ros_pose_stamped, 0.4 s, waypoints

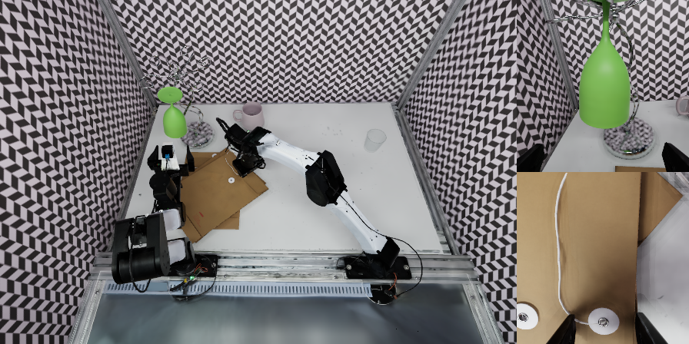R 354 128 30, 16 19 -97, 63 -77 -5, 47. L 332 360 197, 99 14 7, 15 -98 -16, 94. Camera -197 48 895, 53 3 -85, 2 -100 -2
right_pose: {position: {x: 0.3535, y: 0.1276, z: 0.0303}, orientation: {x: -0.935, y: -0.331, z: -0.108, w: 0.063}}
right_gripper: {position: 0.0471}
left_pose: {position: {x: 0.3321, y: 0.3602, z: 0.1969}, orientation: {x: -0.681, y: 0.009, z: -0.724, w: 0.109}}
left_gripper: {position: 0.0938}

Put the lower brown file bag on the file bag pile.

right_pose: {position: {x: 0.3512, y: 0.1242, z: 0.0294}, orientation: {x: -0.936, y: -0.331, z: -0.107, w: 0.061}}
right_gripper: {position: 0.0620}
left_pose: {position: {x: 0.3349, y: 0.3609, z: 0.2016}, orientation: {x: -0.671, y: 0.008, z: -0.732, w: 0.114}}
